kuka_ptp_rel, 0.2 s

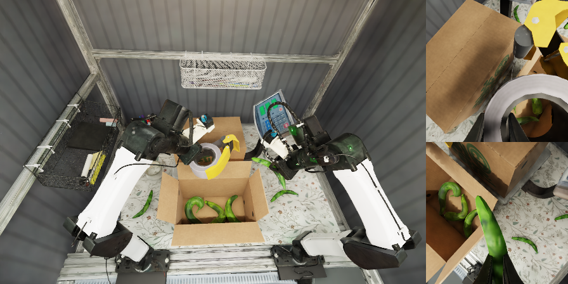R joints 27 76 105 -91 -6 -13, 217 -168 351, 36 32 -87, 68 -74 1, 13. L joints -35 88 120 -83 8 17, 265 89 390, 43 -47 -77, -80 -59 -9, 27. Camera -120 69 897, 63 -5 -77, -4 -100 3

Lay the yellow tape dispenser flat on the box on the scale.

R: PTP_REL {A1 5.40, A2 2.43, A3 2.96, A4 -0.40, A5 1.07, A6 1.98}
R: GRIP(0.0)
L: PTP_REL {A1 1.87, A2 3.58, A3 4.68, A4 0.03, A5 -1.25, A6 -0.99}
L: GRIP(0.0)
